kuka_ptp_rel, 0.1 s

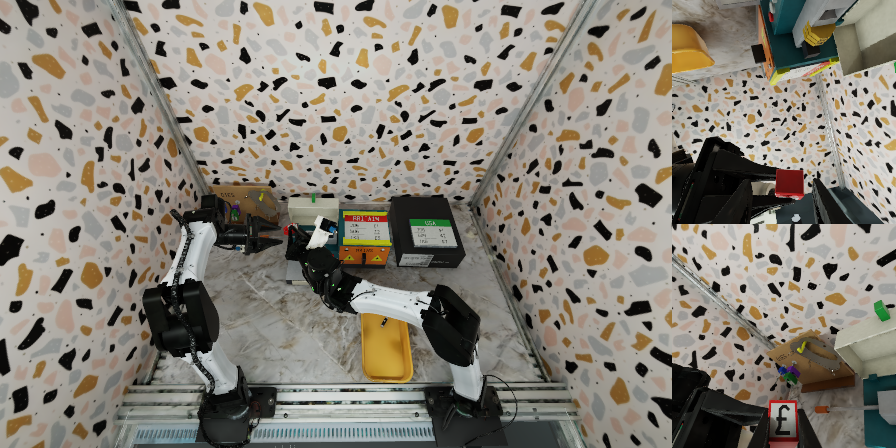R joints 59 116 85 33 33 45, 379 160 286, 89 45 2, 33 -62 -71, 18. L joints 10 102 91 -66 70 -89, 378 211 263, 24 -91 -34, 96 17 22, 41. Camera -100 59 905, 63 -2 -78, -1 -100 2

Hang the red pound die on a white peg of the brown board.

R: GRIP(10.6)
L: PTP_REL {A1 -0.34, A2 -0.51, A3 -0.86, A4 2.33, A5 -0.18, A6 -2.10}
L: GRIP(42.4)
